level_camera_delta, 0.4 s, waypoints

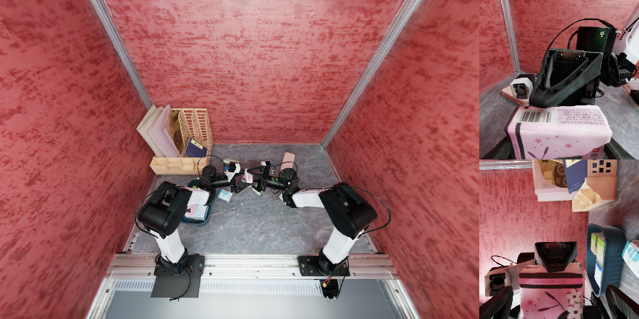R 52 611 391, -96 2 27, 2 100 -2, 89. L 44 606 382, 99 1 17, 17 -2 -99, 66. Camera 797, 1 77 63, 100 -1 0

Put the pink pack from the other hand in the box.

R535504504501499499501 L488503499498498500497
